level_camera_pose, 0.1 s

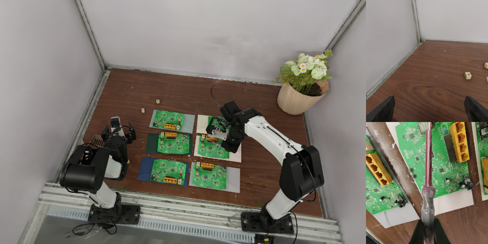R 210 864 417, -4 100 3, 48 0 87, 13. L -279 858 521, -24 18 95, 97 7 23, 91. Camera 959, 1 84 54, 100 -2 0
R552716354496600503548500587013 L430715380476518595597507523091

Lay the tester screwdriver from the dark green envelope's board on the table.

R562717353495600502556501583006
